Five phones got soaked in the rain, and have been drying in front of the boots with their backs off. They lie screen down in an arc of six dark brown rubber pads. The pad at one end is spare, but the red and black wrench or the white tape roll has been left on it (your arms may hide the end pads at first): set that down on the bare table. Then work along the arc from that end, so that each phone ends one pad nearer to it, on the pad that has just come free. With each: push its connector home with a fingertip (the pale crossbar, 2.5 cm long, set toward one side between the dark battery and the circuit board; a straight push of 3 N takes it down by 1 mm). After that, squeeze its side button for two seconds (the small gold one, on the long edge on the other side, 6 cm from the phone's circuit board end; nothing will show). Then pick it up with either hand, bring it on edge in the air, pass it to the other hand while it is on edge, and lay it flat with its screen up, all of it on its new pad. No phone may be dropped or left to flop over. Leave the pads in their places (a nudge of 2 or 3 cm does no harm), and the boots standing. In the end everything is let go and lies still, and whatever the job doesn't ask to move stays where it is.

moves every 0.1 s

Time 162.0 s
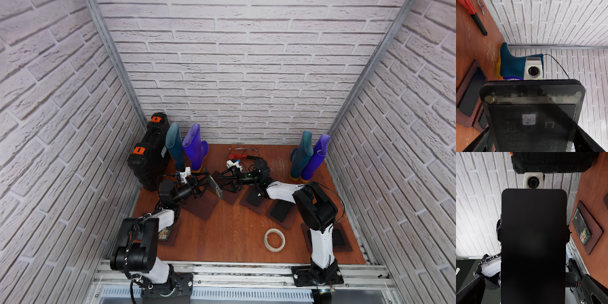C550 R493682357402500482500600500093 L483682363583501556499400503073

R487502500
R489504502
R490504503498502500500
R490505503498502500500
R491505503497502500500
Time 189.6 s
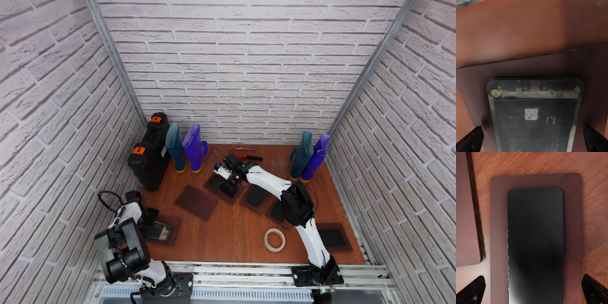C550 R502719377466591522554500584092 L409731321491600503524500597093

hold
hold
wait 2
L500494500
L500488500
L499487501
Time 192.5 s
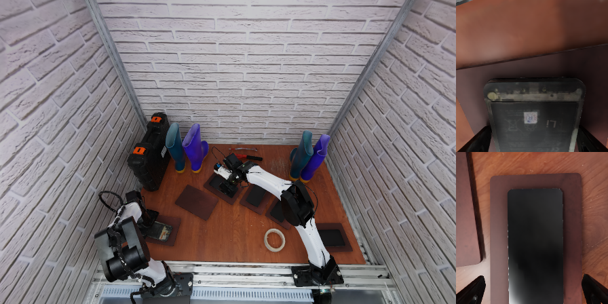C550 R502719377466591522554500584092 L409732321492600503525500597076

L499499500500500500482
L499499499500500500488
L499499500500500500488
L499499500500500500488
R500498499499501502500 L500492500
R499496498498502504500 L500485500
R498492496495504509500 L510475506506500499490
R498489494493506513500 L520465513513501498490
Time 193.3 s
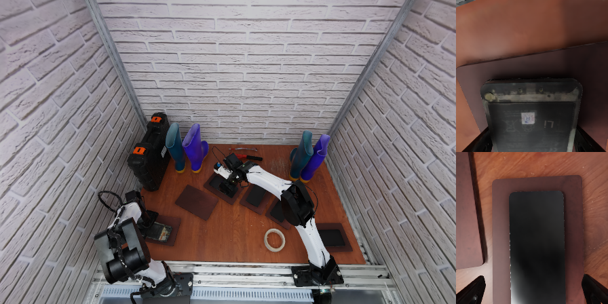C550 R502719377463591521556503583092 L409729320491600503525499597073

R499488493493506513500 L521465517516501498490
R498480492492507516500 L529469521519502495490
R494471492492507519500 L537475520519503491490
R494471493493506518500 L534482517516502491490
R494470493491506519500 L536478521519503490490
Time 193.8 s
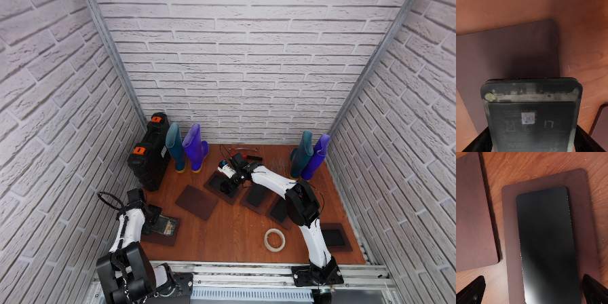C550 R502718375453587515561519577092 L416720325492598521528482594073

R493472491490506520500 L538476525522503490490
R494476491491505517500 L532479523520503491490
R494475489490505518500 L534476527522503490490
R493471490489505521500 L536473530524504489490
R495473491491504517500 L532477527521504490490
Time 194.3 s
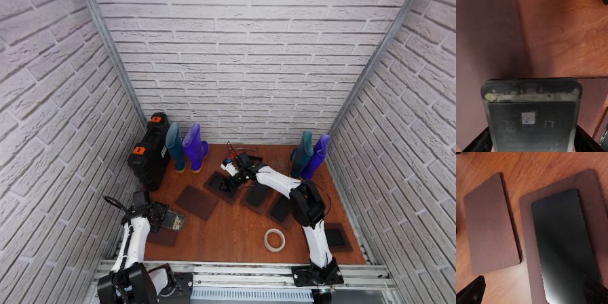C550 R501714373437578508561542567092 L428714330501592540528461588073

R495470491490503519500 L534473529524505489490
R493468491489503521500 L536470531526505488490
R495473490491502517500 L532474528522505490490
R495471490489502518500 L535469530525506488490
R494468489488502520500 L537465533527507487490
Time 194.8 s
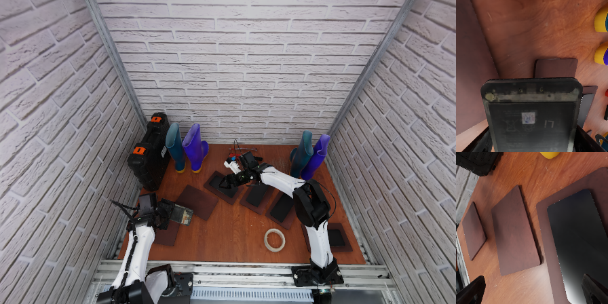C550 R500709371425566502556561556092 L438710335510582556527443578073

R495472489490501517500 L532469528523506489490
R495469489489500518500 L535464531525508488490
R494467489488500520500 L537460533528508486490
R496470489490500517500 L532465528524508488490
R497469488489499518500 L536460529526509487490
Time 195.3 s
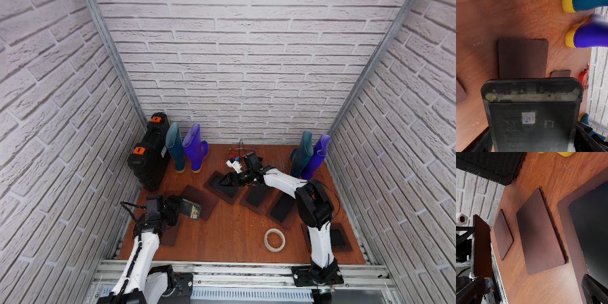C550 R499705368415552496545578543092 L448707341520569569524428565073

R496465488487498519500 L539455532529510486490
R496462487485498522500 L547452533532512484490
R496460486483497523500 L549448533533513483490
R497458485483496523500 L548445534533513482490
R496455485483495523500 L547442533534513482490
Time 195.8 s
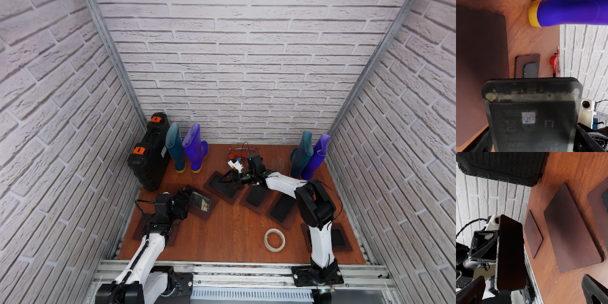C550 R497699365406530487527594522092 L461702350535549580518413546073

R497455485485494521500 L545442530533513482490
R498458486487494518500 L542441525532513483490
R500464488491494514500 L535443520529512486490
R501470489493495511500 L531444515528511487490
R502477490494495509500 L528448511525511489490
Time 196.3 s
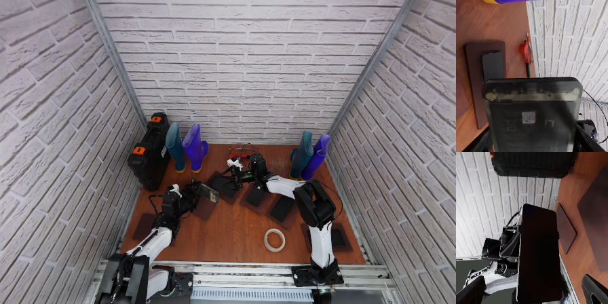C550 R495689363403511480510599507092 L471696358546528584509404527073

R502483491495496507500 L527453508523510490490
R502487492496497506500 L524457506520510491490
R502492493497497505500 L522458504519509492490
R502496493497498503500 L519460503518509493490
R501498494497498503500 L520460503518509493490
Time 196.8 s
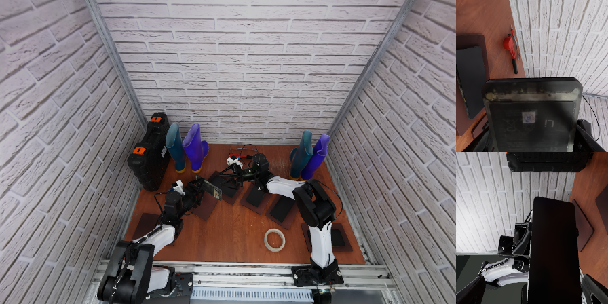C550 R495683361403503477503600503092 L475693361551518584504402518073

R501501494496498502500 L520461503517509493490
R501502495496498502500 L521461502517509493490
R501505495497498501500 L518460501517508494490
R502506496 L516460501516507495490
R502507496 L513462500515507496490
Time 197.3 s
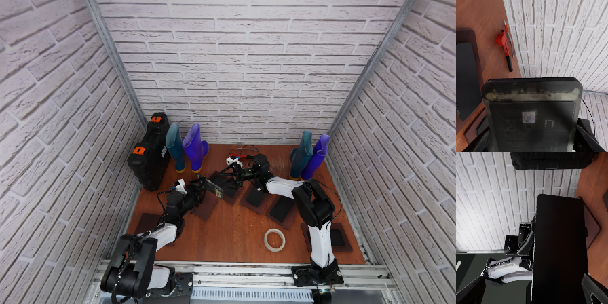C550 R495681361403501476501600500092 L477692362553514584502401515073

R502508496 L513464500514507496490
R501508496 L513464500514507496490
R501507497 L512464500514506496490
R501504499 L511466501513505496490
L508473501511504497490
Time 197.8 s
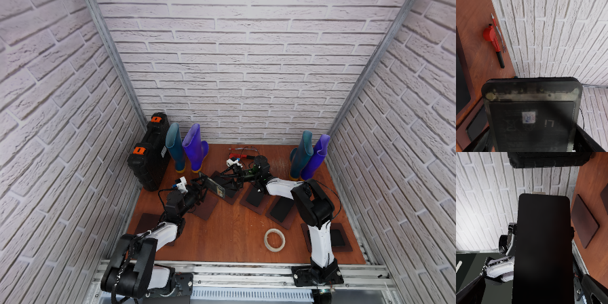C550 R496683360403501475501600499092 L480688362556509582501400510073

L504481500508502498490
L501489500505501499490
L500495500
hold
hold
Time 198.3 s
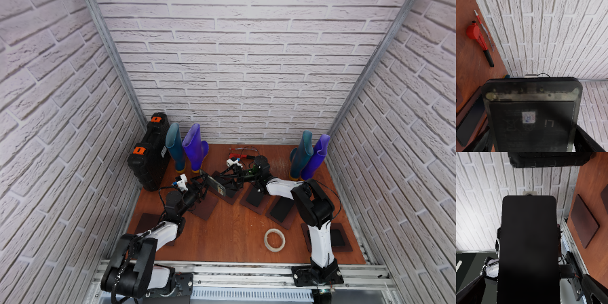C550 R496683360403501475501600499092 L481682362558501581499400502073

L499501501
L499502501
L499502501
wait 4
R497500500
R495499500
R488498499
R483497499
R481495498
R481493499
R484492502
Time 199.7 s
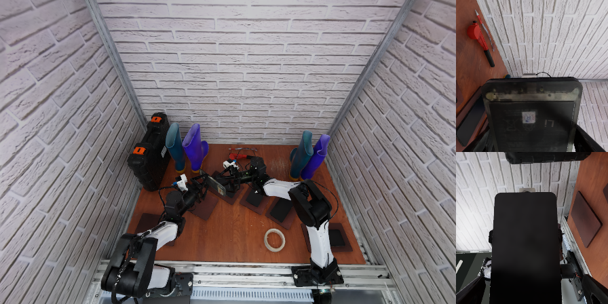C550 R492684358404501473502600498092 L481683362558502581499400503073

R486493504
R486493503
R486493502
R485493502
R487493502
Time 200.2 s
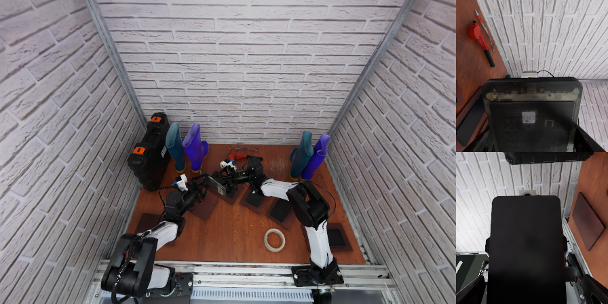C550 R488684357404501474502600498092 L481683362558502581499400503073

R491494503
R493494503
R495494504
R495493504
R495494504
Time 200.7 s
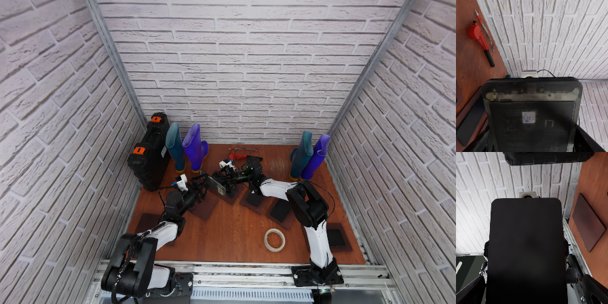C550 R487684358403501474502600498092 L481683362558502581499400503073

R495494503
R497497501
R498499500
hold
hold
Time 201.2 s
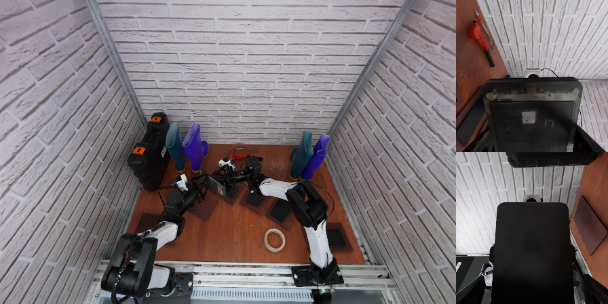C550 R486683358403501475501600499092 L481683362558502581499400503073

hold
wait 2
R500499500500499500467
R500499500500499500467
R500500500500499500482
R501500499500499500487
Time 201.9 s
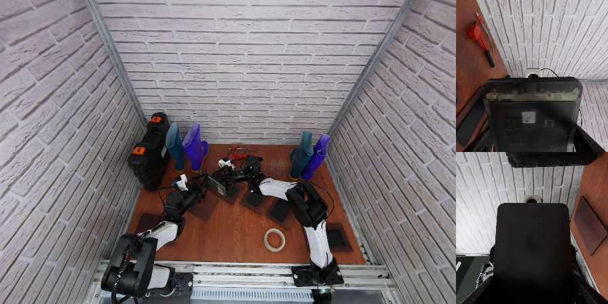C550 R486682358403501475501600499073 L481683362558502581499400503073

R501500499500499500487
R501500499500500500487
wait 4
L500500500500500500522
L500500500500500500522
L500500499500500500516
L500503498
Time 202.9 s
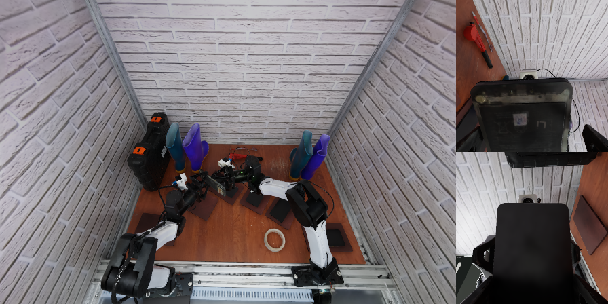C550 R486683358403501475502600498073 L481682363558500581499400501093

L500505498
L499505498
L496504494
R500497500 L493504489
R500497500 L481504482
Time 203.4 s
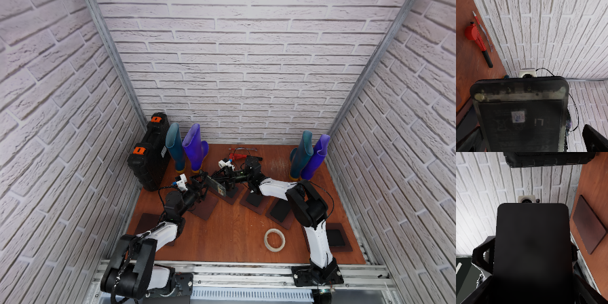C550 R486683358403502475502600498073 L480682361558500581499400501093

R500497500 L470504476
R500497500 L473505480
R499499500502500500490 L474508483497503500500
R498501500503500499490 L472510486496505500500
R497502500503500499490 L468511487495504500500
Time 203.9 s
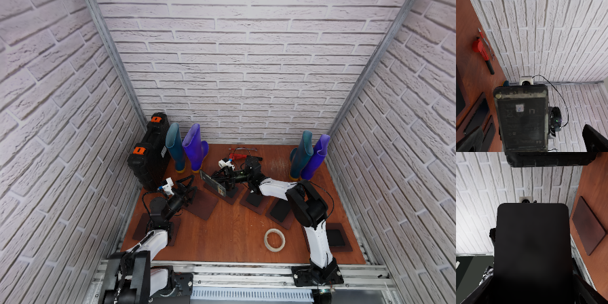C550 R486683358403502475502600500073 L465680357554498584499400499093

R495506500506501497490 L467509487495505500500
R492508500509502495490 L470508486496507500500
R490509500510503494490 L471508488496507499500
R488509501514503492490 L470507490497507499500
R486507502518503491490 L469506493497508499500
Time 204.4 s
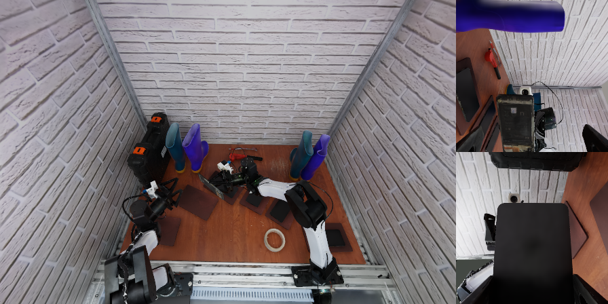C550 R484690358403511478509599510073 L448682354553501585498400502093

R489502502516503492490 L476501495499507499500
R489504501518502491490 L485497495500507500500
R489507501520502489490 L492498494501507500500
R487507502523502487490 L495499496500506500500
R486507501525501486490 L497501498499504500500
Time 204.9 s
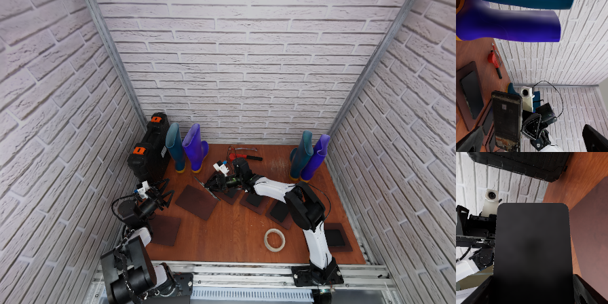C550 R479697358405529485523592531073 L441682353556500583498400502093

R487511501524500485490 L501500498499503500500
R489513501524500483490 L501500498
R490516502523499483490
R490520502522499482490
R490523502521498481490
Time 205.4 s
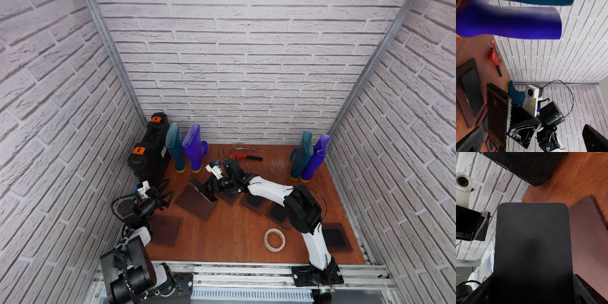C550 R474700358412548496538573557073 L441682353558501581498400502093

R491527502520498480490
R492527502520497480490
R492526502520497480490
R492524503520496480490
R492523503520495480490
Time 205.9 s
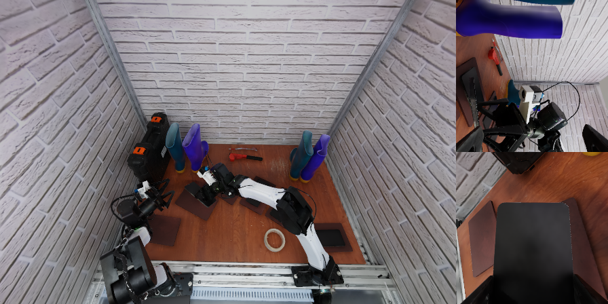C550 R469709358425566508548546575073 L441682353558501581498400503093

R493523503519494480490
R494524503519494479490
R495525503519494479490
R496526502518494479490
R499519501513496484490
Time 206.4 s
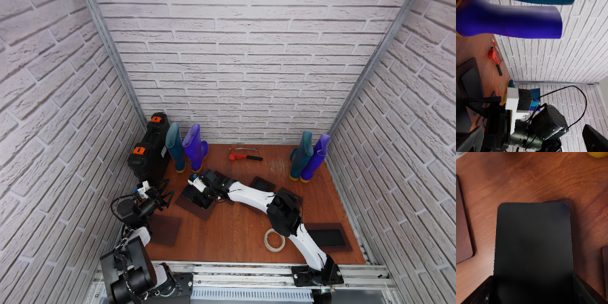C550 R465717358440578519547515587073 L441682353558501581498400503093

R501517502509497488490
R503515503505498491490
R501513504504499494490
R500512503503499495490
R499510501503499496490
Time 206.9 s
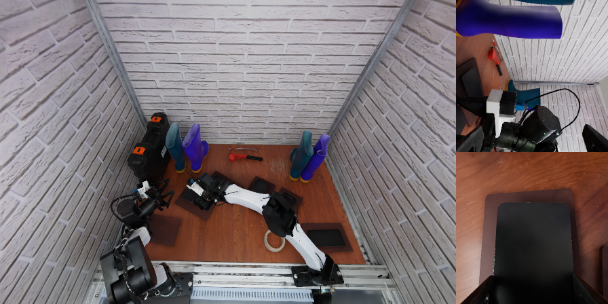C550 R466723359447582523545504589073 L441682353558501581498400503093

R497509500502499496490
R496509499502499497490
R495509499502499497490
R496506499
R496503500
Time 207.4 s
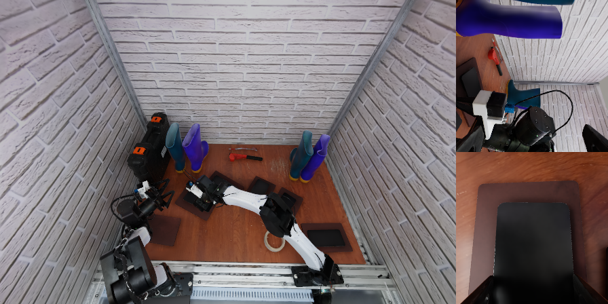C550 R466727358450583525544500590073 L441682353558501581498400503093

R496500500
R496497501
R496497500
R497498500
hold
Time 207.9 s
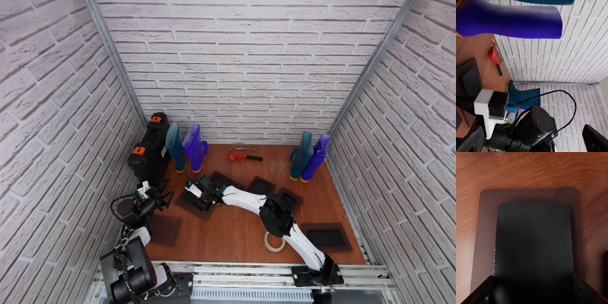C550 R464726359449582526544499590073 L441682353558501581498400503093

R501503498
R502504498
R502503499
hold
hold
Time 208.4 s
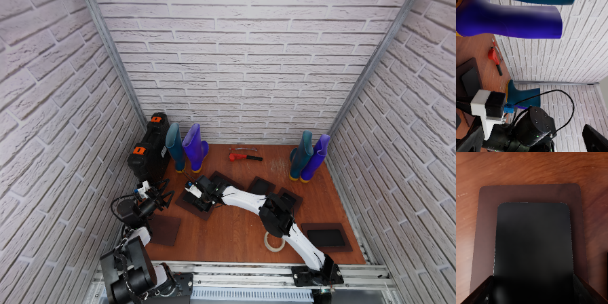C550 R465727358450583525543499590073 L441682353558501581498400503093

hold
R498502500
R496506500
R494509499
R494511499
R495509500
R495507501
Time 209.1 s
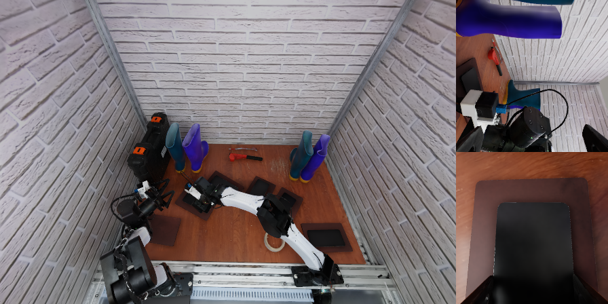C550 R464730358451584525544499590073 L441682353558501581498400503093

R495507501
R495507502
R496507502501500502514
R496507501501500502513
R497506501500500501511
R500508499
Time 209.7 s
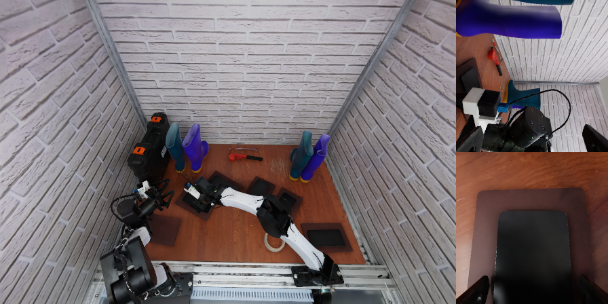C550 R462729359449582526544499590085 L441682353558501581498400503093

R502510498
R502508498
R505498496499500499508
R507493495499500499508
R516479489499500500505
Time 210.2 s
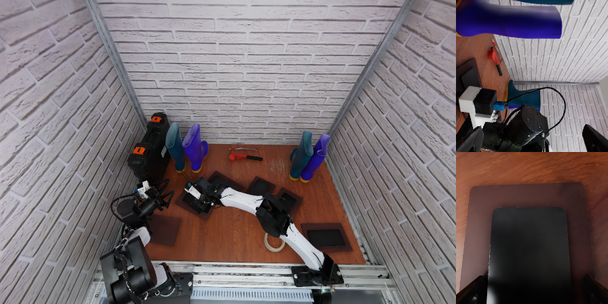C550 R463731359450582527545499589092 L441682353558501581498400503093

R523464483
R532448479
R532432480
R522442487
R514460492
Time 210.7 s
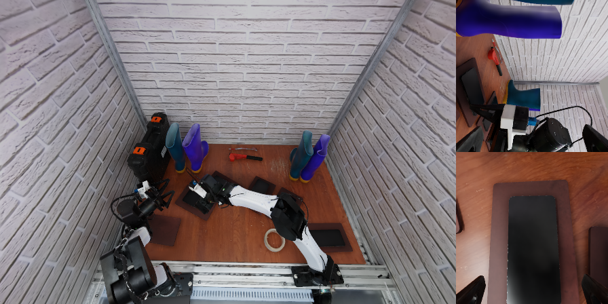C550 R472717354450583526545499589092 L441682353558501581498400503093

R509483495
R510497494499498497500
R509497494499498497500
R507494496
R504490499
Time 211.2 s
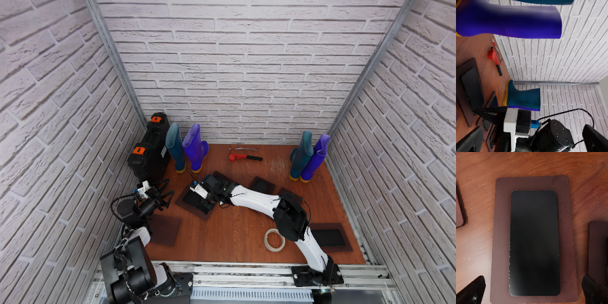C550 R474715353451584525544499590092 L441682353558501581498400503093

R501489500
R500490501
R500495502
hold
R500503501
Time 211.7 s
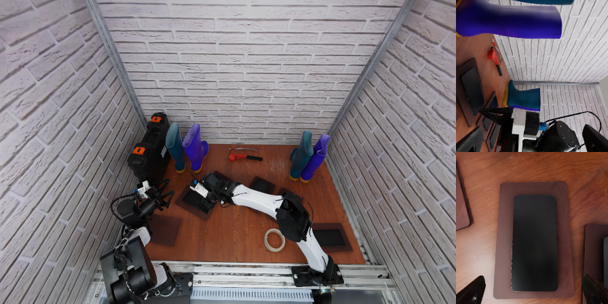C550 R474712352450583525543499590092 L441682353558501581498400503093

R500502501
R500502501
R500502501
R499502500
R499502500
hold
R500502501
R499502501
R503502502499503500500
R507502503497505500500
R518503506495511499500
R527502508492516498500
R536499512490521498500
R540494514490524498500
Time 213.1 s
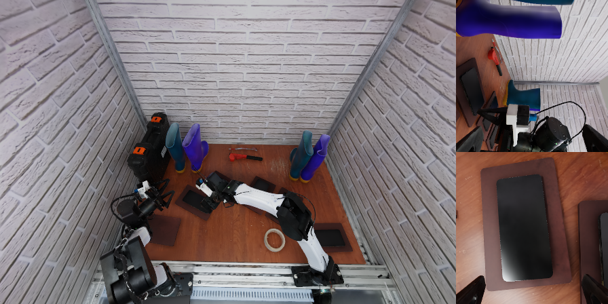C550 R481716354456586524555505583092 L441682353558501581498400503093

R542493513490526498500
R542495511489527497500
R542498509489527496500
R544500509488527496500
R545501508488527495500
